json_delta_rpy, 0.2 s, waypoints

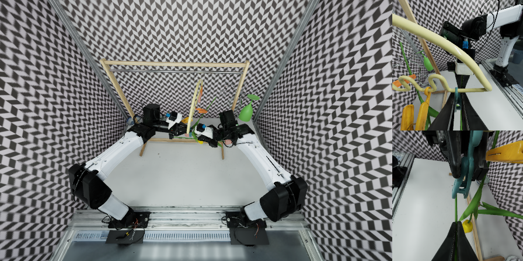R 334 -71 267, 22 78 -58, 97 -12 21, 4. L 335 -16 343, -5 -99 -15, -98 7 -17, 13. Camera -40 -53 795, 63 1 -77, 0 -100 -1

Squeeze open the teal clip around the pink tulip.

{"right": {"position": {"x": 2.5, "y": -0.3, "z": 6.0}, "rotation": {"roll": 0.4, "pitch": -1.7, "yaw": -0.4}, "grip": 0.00}, "left": {"position": {"x": 2.4, "y": -0.5, "z": -6.1}, "rotation": {"roll": 0.4, "pitch": 0.6, "yaw": -0.5}, "grip": 0.06}}
